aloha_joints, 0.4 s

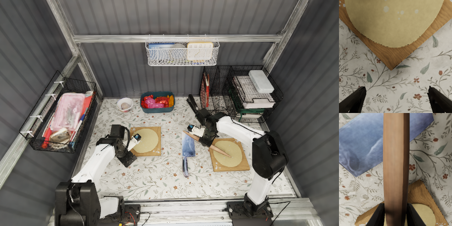R joints 28 105 79 -57 4 -29, 321 -141 79, 12 0 -99, 83 -54 10, 27. L joints -3 73 47 -47 -1 44, 259 294 81, 28 -1 -96, -69 -70 -19, 88. Camera -117 65 882, 63 -1 -77, -2 -100 -1
[-0.053, 1.276, 0.815, -0.821, -0.024, 0.766, 1.00, 0.489, 1.833, 1.375, -0.997, 0.070, -0.503, 0.31]

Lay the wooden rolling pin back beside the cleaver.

[-0.053, 1.276, 0.815, -0.821, -0.024, 0.766, 1.00, 0.647, 1.993, 1.595, -1.133, 0.081, 0.086, 0.19]
